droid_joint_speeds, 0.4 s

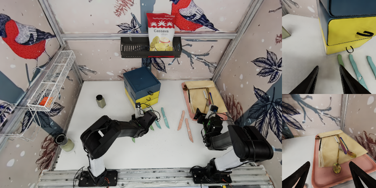R joints -3 89 9 67 9 7, 353 -349 107, 95 -21 -22, -23 -97 -8, 96. L joints -48 103 50 5 -44 -42, 357 84 77, 83 12 -54, 18 -98 5, 50. Camera -133 85 883, 64 -2 -77, -2 -100 1

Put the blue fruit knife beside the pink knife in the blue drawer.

[0.00, 0.00, 0.00, 0.00, 0.00, 0.00, 0.00, -0.19, 0.40, 0.67, -0.73, 0.02, -0.50, 0.60]
